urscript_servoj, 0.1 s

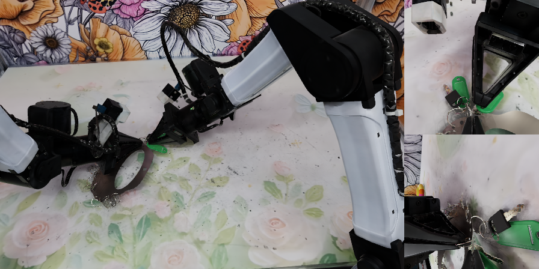R joints 32 124 69 4 -47 33, 337 54 31, -2 85 -53, 29 -50 -81, 1. L joints -17 110 27 54 40 21, 329 95 31, 46 -80 -38, -87 -49 -3, 3. Camera -137 -39 512, 71 -3 -71, -6 -100 -2
servoj([0.5562, 2.1597, 1.2065, 0.0630, -0.8201, 0.5798]) # right
rq_move(251) # right
servoj([-0.2907, 1.9249, 0.4658, 0.9477, 0.6930, 0.3638]) # left
rq_move(248) # left

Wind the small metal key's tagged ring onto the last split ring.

servoj([0.5584, 2.1735, 1.2473, -0.0218, -0.8112, 0.5459]) # right
rq_move(255) # right
servoj([-0.3075, 1.9037, 0.4569, 0.9277, 0.6519, 0.3158]) # left
rq_move(255) # left
